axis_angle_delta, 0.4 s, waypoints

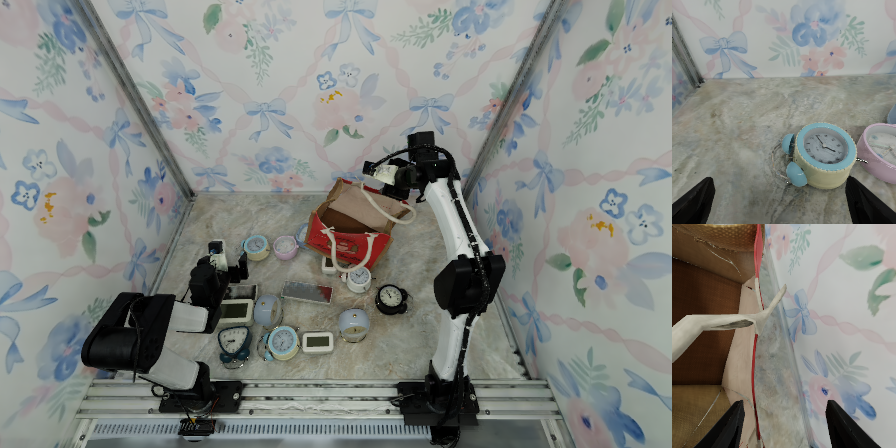R 518 -187 291, 62 37 -69, 79 -23 58, 59. L 376 298 105, 96 3 -27, 2 -100 -4, 92. Camera -120 -42 884, 63 0 -78, 0 -100 0

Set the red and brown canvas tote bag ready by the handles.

right position: -0.8 0.8 -2.4; rotation: 0.39 0.84 0.39 5.5; gripper: 4.5
